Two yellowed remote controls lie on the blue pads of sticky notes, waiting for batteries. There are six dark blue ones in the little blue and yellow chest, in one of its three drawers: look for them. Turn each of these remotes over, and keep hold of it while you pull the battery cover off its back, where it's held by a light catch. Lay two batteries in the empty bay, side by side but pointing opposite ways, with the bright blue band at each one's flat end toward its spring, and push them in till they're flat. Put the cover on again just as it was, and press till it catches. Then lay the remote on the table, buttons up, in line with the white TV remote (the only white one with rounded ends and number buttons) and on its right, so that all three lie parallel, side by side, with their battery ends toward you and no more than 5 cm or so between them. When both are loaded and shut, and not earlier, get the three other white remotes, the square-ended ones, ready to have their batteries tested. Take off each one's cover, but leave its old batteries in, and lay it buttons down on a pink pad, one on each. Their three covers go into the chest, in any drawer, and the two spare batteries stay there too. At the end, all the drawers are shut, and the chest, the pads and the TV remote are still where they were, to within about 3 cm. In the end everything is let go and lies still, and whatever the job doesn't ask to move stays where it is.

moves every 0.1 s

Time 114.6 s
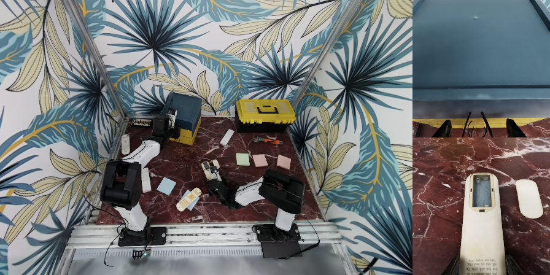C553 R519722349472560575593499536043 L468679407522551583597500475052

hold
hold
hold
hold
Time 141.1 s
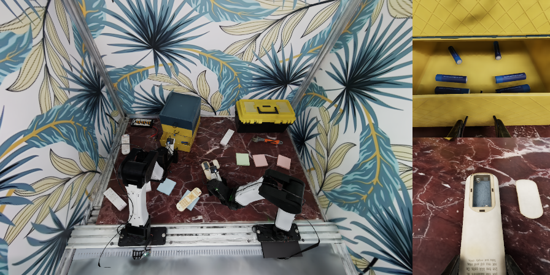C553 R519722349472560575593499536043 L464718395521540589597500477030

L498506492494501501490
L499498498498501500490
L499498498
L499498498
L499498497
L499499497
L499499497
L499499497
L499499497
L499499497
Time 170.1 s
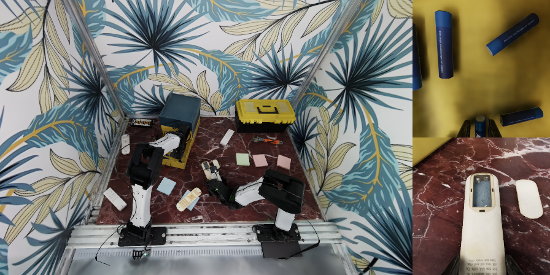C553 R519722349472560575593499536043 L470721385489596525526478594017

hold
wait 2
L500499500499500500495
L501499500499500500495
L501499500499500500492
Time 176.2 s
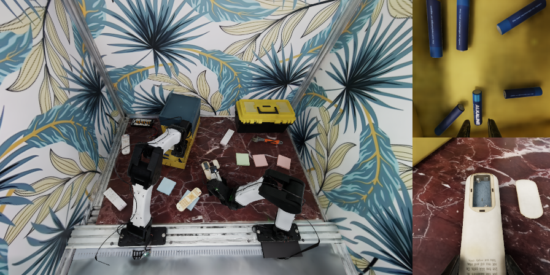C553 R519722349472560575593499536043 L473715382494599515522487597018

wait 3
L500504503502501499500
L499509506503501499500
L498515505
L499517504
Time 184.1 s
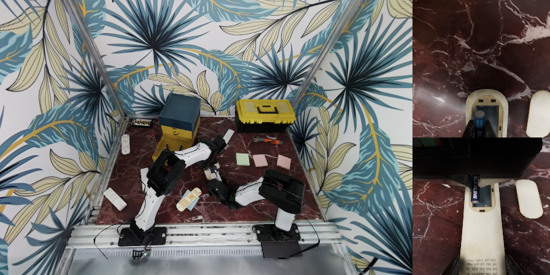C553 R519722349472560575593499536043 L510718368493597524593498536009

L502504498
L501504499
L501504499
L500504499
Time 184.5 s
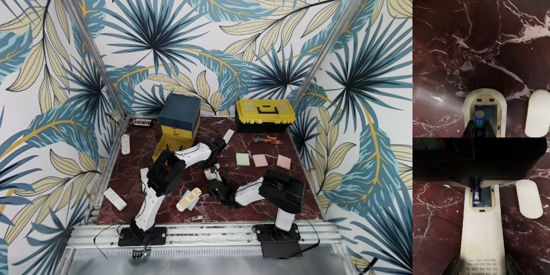C553 R519722349472560575593499536043 L510718368493597524593498536009

L500504499
L500504499
L500504499
L500504499
L500504499
L500504499
L500503499
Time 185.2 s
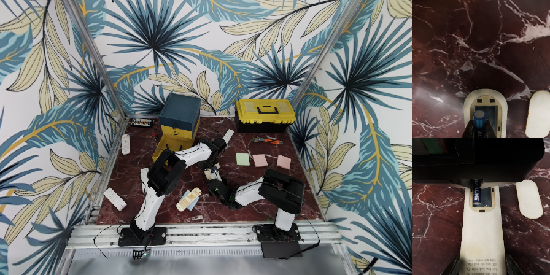C553 R519722349472560575593499536043 L510718368493597524593498537009

L500502499
hold
hold
hold
L500500500500500500514
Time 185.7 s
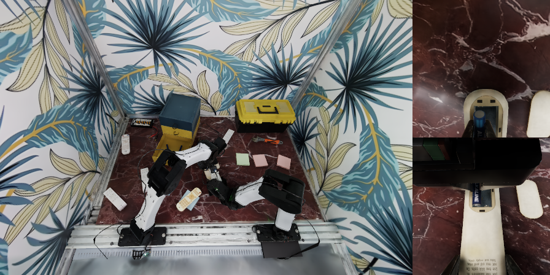C553 R519722349472560575593499536043 L510719368493597523593498537011

L500500500500500500508
hold
hold
hold
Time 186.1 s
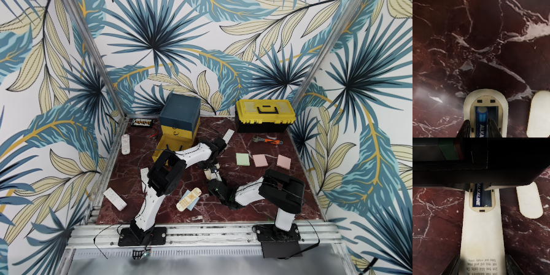C553 R519722349472560575593499536043 L510719368493597523593498537018

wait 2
L498496495494501500500
L496491489488502500500
L496488488479502497500
L498486490474503494500
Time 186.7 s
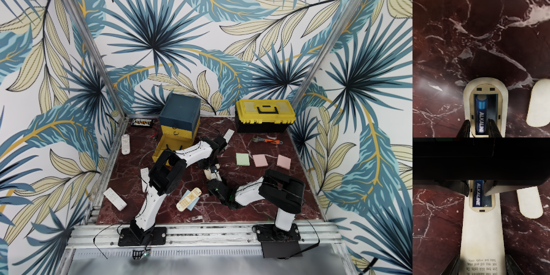C553 R519722349472560575593499536043 L511717366496599513593499535018

L497487498476502493500
L495488501478501493500
L496495502487501496500
L497500503495501498500
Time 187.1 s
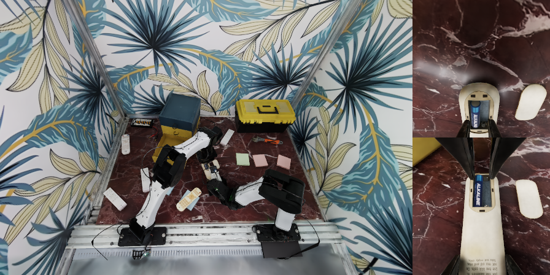C553 R519722349472560575593499536043 L511715369503600497593498537018

L496502500
L497501500
L497500500
L498500500
L497500501
L498500501
hold
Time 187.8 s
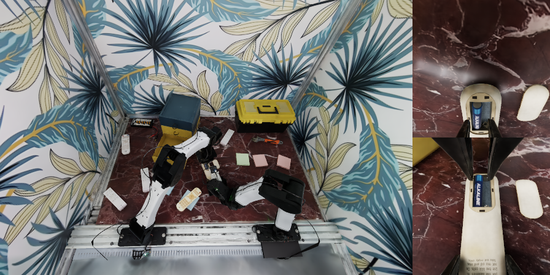C553 R519722349472560575593499536043 L511716369503600496593498536018

L498500500499501500495
L498500500499500501495
L498500500499500501492
L498500500500499501494
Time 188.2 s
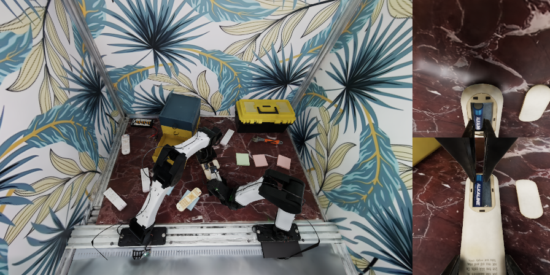C553 R519722349472560575593499536043 L511716369503600495594499535007

L499498501500499500495
L500497502
L500497502
L501497502
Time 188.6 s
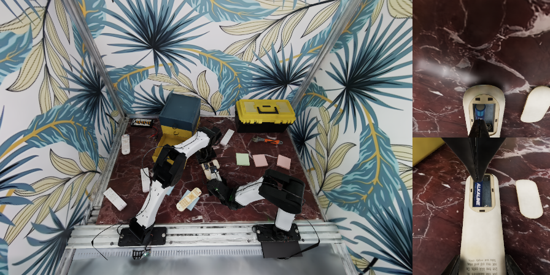C553 R519722349472560575593499536043 L510716369502600495593500536000

L501497501
hold
L501505501
L501511503501500499500
L500519495498501500500
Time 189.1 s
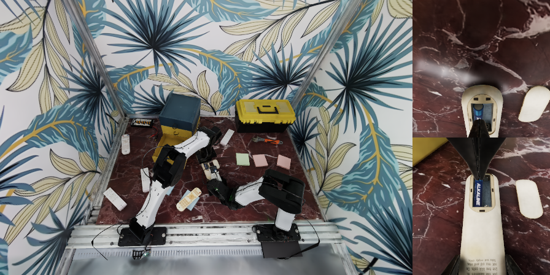C553 R519722349472560575593499536043 L511716369503600496593499536000

L499527488494501501500
L495534485493501503500
L494537487494501504500
L491544484492501506500
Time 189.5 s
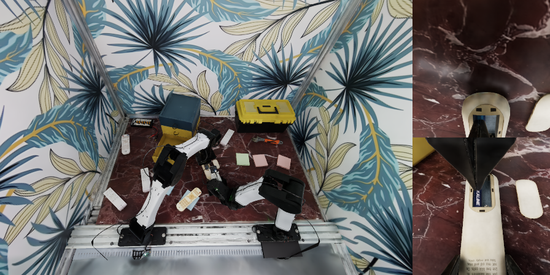C553 R519722349472560575593499536043 L510720368502600494593500536000

L489549481491501507500
L489548480490501507500
L489547480490501507500
L493528488494501505500
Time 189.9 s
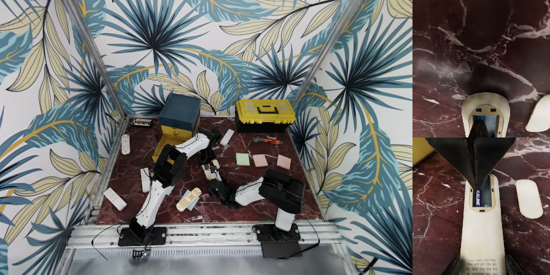C553 R519722349472560575593499536043 L510720368503600494593500536000

L496509496498500502500
L497500499499500502500
L497491502501500501500
L499482503
L500475504502500500500
L500479503
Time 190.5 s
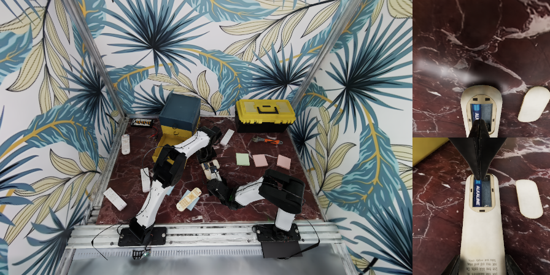C553 R519722349472560575593499536043 L511715370503600495593499536000

L497488500
L496494498
L497494499
L498494501
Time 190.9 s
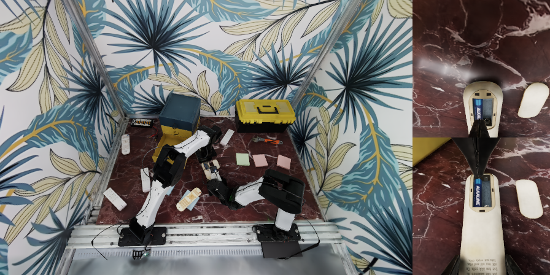C553 R519722349472560575593499536043 L510715369502600494593500536000

L499494501
L499495502
L499495502
L499495502
L499495502
L500495502
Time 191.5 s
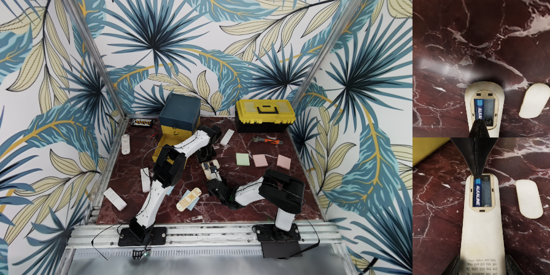C553 R519722349472560575593499536043 L510715369502600494593500536000

L500495501
L501495501
L500496501
hold
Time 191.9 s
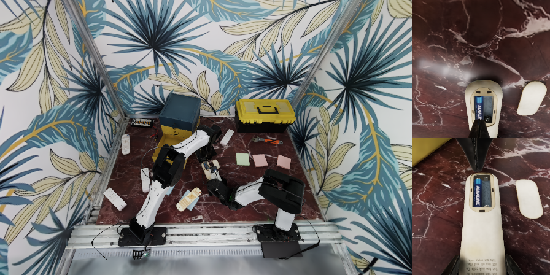C553 R519722349472560575593499536043 L510713369502600496593499536000

hold
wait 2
L492493504506500501518
L485485508513500502518
L473468511520499502511
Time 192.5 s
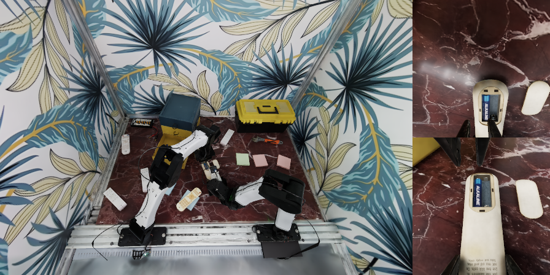C553 R519722349472560575593499536043 L507710369500600501593499536018

L467454516525499501500
L458452521527500500500
L452456525526501500500
L443471530524501501500
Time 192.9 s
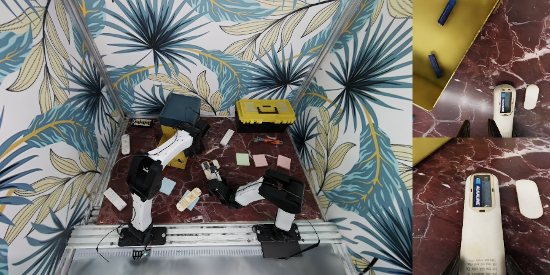C553 R519722349472560575593499536043 L492693372501597525593490537018

L439482534522502501500
L437494540521503502500
L438500544521505502500
L444515547519507503500
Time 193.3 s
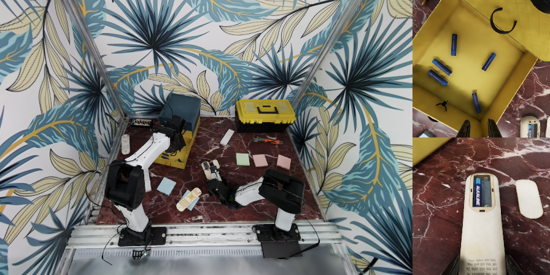C553 R519722349472560575593499536043 L467691380497591542592486537018

L449528548516509504500
L468541544511509504500
L484551540506510503500
L499552530502508501500
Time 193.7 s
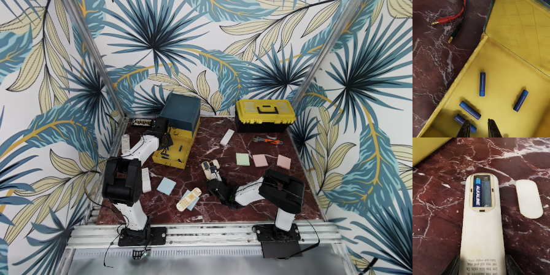C553 R519722349472560575593499536043 L452701390493587549594489533018

L505547519500506499500
L506533510499503498500
L505525507499502498500
L505521505
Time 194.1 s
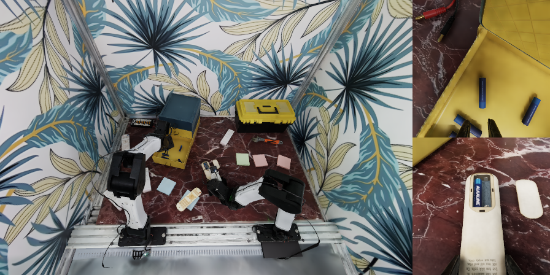C553 R519722349472560575593499536043 L452708392494588548594490531018

L505520503
L505518503
L505517503
L505518503
L505518502
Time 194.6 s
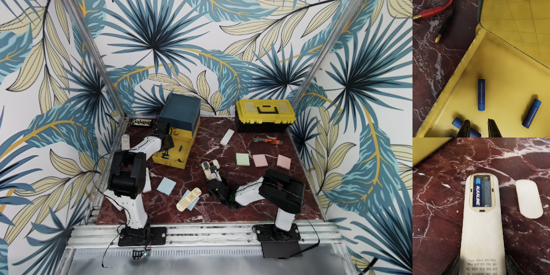C553 R519722349472560575593499536043 L453710392494588548594489531018

L504516501
L503509500
L502502502
L501499502
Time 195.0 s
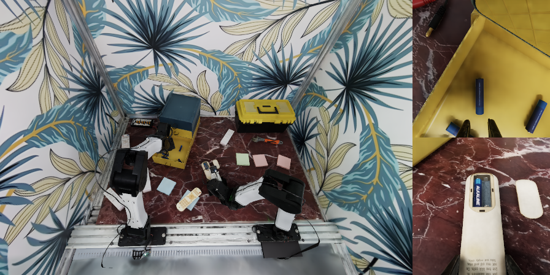C553 R519722349472560575593499536043 L454713392496588547595488530018

hold
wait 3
L500504503501500500500
L500508506502500500500
L500514507
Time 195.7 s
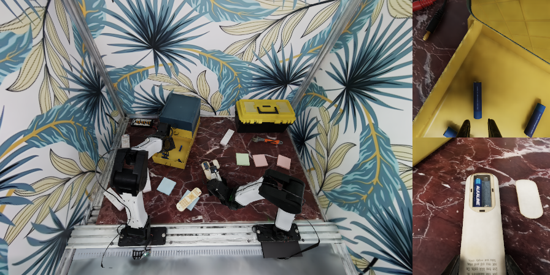C553 R519722349472560575593499536043 L454714394496588548595488530018

L500517506
L500517504
L499516504
L499513502500500500500
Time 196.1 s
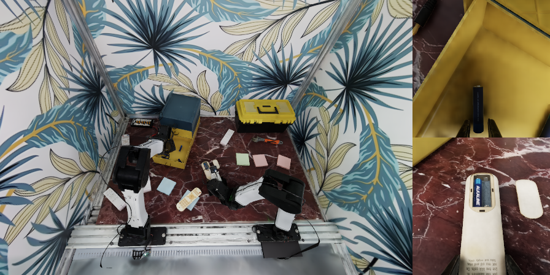C553 R519722349472560575593499536043 L454720394496588547595488530018

L499511500
L500506500
L500504499
L500504498
